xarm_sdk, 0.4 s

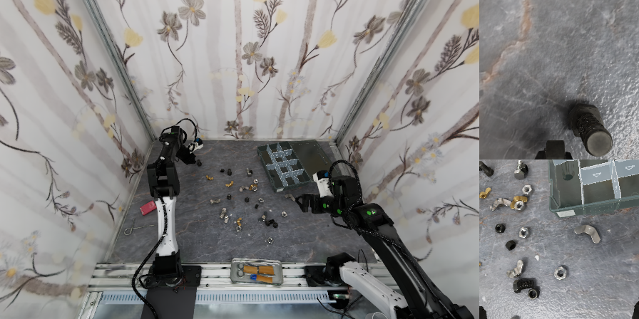R 230 -213 204, 58 32 -75, 20 -95 -25, 96. L 552 316 32, 23 -28 -93, -70 -71 4, 12. Camera -130 69 884, 63 -1 -77, 0 -100 2
right.set_servo_cartesian([230.1, -213.3, 204.3, -161.4, -38.0, 0.2])
right.set_gripper_position(846)
left.set_servo_cartesian([552.1, 315.6, 32.4, 177.6, -20.7, -43.9])
left.set_gripper_position(102)

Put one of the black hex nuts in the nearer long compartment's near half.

right.set_servo_cartesian([230.0, -213.2, 204.2, -161.4, -38.0, 0.2])
left.set_servo_cartesian([540.9, 260.4, 105.1, 183.7, -23.8, -49.8])
left.set_gripper_position(0)
